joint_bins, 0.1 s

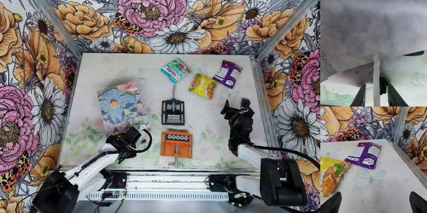R joints 1 87 20 50 15 1, 385 -339 117, 93 -24 -27, -23 -97 6, 93. L joints -34 73 31 -50 0 -45, 129 211 16, -3 1 -100, 17 -98 -2, 29. Camera 58 51 912, 35 0 -94, 4 -100 1

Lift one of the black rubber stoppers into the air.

128 128 128 128 128 128 255 128 128 128 128 128 128 77
